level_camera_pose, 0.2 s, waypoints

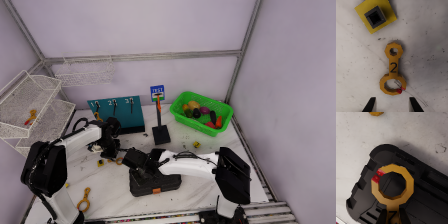R -123 715 299, -29 92 26, 76 5 65, 12. L -292 764 416, 0 100 0, 10 0 99, 34. Camera 822, -1 72 70, 100 1 0
R469679325471592526576505565012 L427691354500600500510500599034

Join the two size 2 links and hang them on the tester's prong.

R469679325471592526576505565000 L427691354500600500510500599035
